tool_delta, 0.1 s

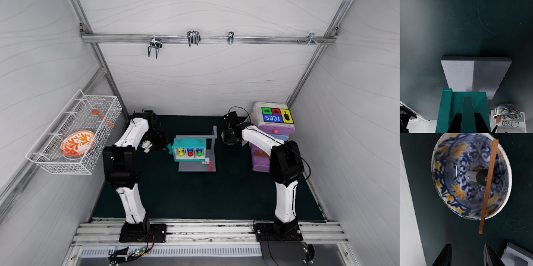R 170 754 613, -10 84 53, 10 54 -84, 34. L -167 721 488, 42 91 -1, -1 2 100, 10. Camera 865, 1 76 64, 100 -1 0

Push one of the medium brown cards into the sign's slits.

R509510506486501501499 L500500500500500500490
